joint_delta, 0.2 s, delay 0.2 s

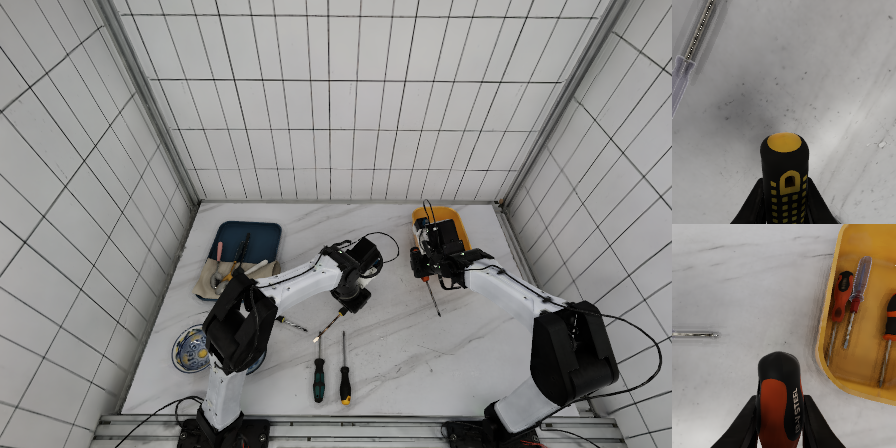R joints 18 94 64 -23 3 3, 408 -179 123, 59 15 -80, 25 -97 1, 30. L joints -44 114 88 -51 0 0, 308 9 70, 15 -16 -98, -70 -71 1, 26. Camera -115 53 891, 65 0 -76, 0 -100 0

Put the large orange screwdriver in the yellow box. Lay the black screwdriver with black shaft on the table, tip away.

R437600653451509482470 L429476488481521573474
